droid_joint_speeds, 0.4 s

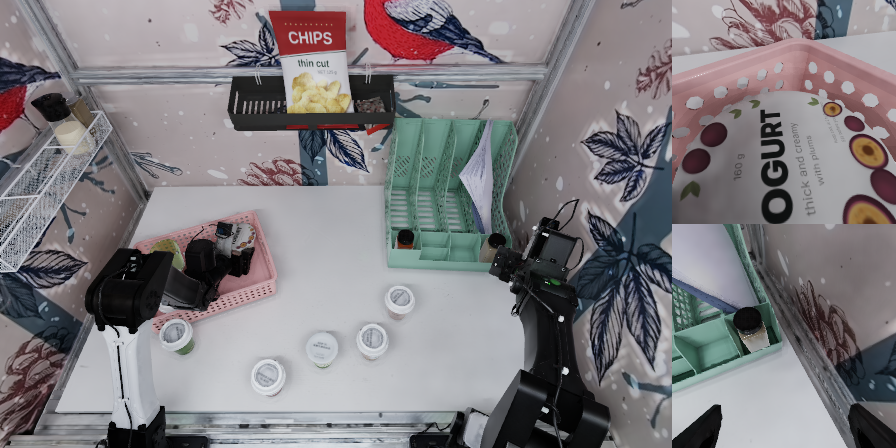R joints -27 72 53 -22 1 0, 331 -471 187, 66 -34 -67, -45 -89 0, 85. L joints -5 126 52 50 11 5, 510 218 20, 87 -28 -41, -31 -95 0, 68. Camera -124 -59 875, 64 0 -76, 0 -100 -1

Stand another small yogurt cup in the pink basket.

[0.00, 0.00, 0.00, 0.00, 0.00, 0.00, 0.00, 0.00, -0.01, 0.01, -0.04, 0.00, 0.00, 0.00]
